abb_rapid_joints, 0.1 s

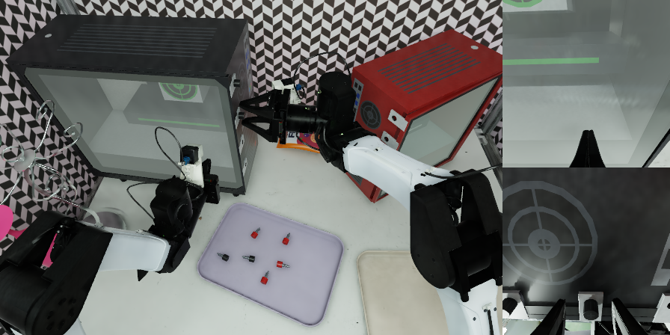R joints 23 130 105 28 -58 90, 500 68 281, 15 99 1, 2 1 -100, 44. L joints -20 106 40 60 -11 -1, 470 169 151, 98 -16 -12, -16 -99 0, 0. Camera 2 -2 725, 62 9 -78, 5 -100 -8
T_ROB_R: MoveAbsJ [22.7,130.5,105.4,27.5,-58.2,90.3], vmax, fine, tool0;
T_ROB_R: g_MoveTo 43.8;
T_ROB_L: MoveAbsJ [-19.7,106.3,40.5,59.9,-10.6,-1.0], vmax, fine, tool0;
T_ROB_L: g_MoveTo 0.0;

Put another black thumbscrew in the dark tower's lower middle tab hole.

T_ROB_R: MoveAbsJ [20.9,126.3,102.4,19.2,-59.6,58.6], vmax, fine, tool0;
T_ROB_R: g_MoveTo 38.5;
